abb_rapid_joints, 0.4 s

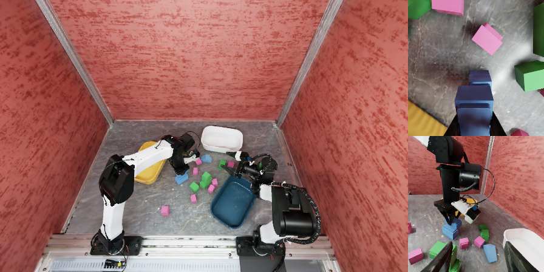R joints -3 87 24 65 -68 -7, 314 -166 204, 42 91 -1, 90 -42 16, 62. L joints -37 119 96 -64 0 17, 322 53 80, 3 -3 -100, -82 -57 -1, 31. Camera -114 -64 906, 63 0 -78, 0 -100 0
T_ROB_R: MoveAbsJ [-2.9,87.3,24.0,65.1,-68.1,-6.6], vmax, fine, tool0;
T_ROB_R: g_MoveTo 62.4;
T_ROB_L: MoveAbsJ [-37.3,118.6,96.4,-64.5,0.4,17.2], vmax, fine, tool0;
T_ROB_L: g_MoveTo 30.7;

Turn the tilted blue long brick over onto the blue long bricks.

T_ROB_R: g_MoveTo 61.6;
T_ROB_L: MoveAbsJ [-37.3,118.5,94.7,-65.3,0.3,15.8], vmax, fine, tool0;
T_ROB_L: g_MoveTo 0.0;
